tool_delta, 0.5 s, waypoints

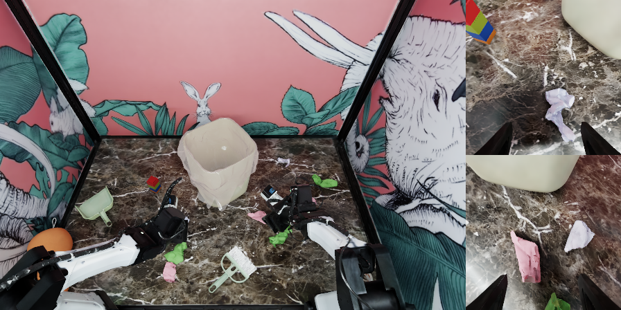R 142 850 429, -43 76 49, 71 -5 70, 74. L -201 852 384, 4 76 65, 100 3 -9, 71. Camera 912, 0 78 63, 100 0 0

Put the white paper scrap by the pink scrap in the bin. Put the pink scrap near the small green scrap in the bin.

R507483505513498495500 L501516498500499499500
